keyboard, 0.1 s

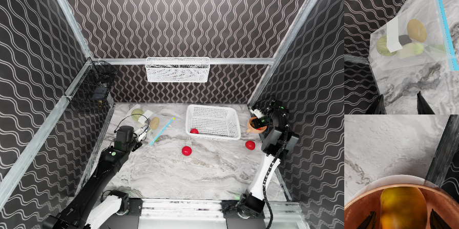R 581 831 591, -3 94 35, 94 -9 32, 63. L -208 666 413, 1 59 81, 62 63 -47, 40. Camera 884, -1 77 64, 100 1 0

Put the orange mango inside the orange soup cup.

R> r8 s2 x1
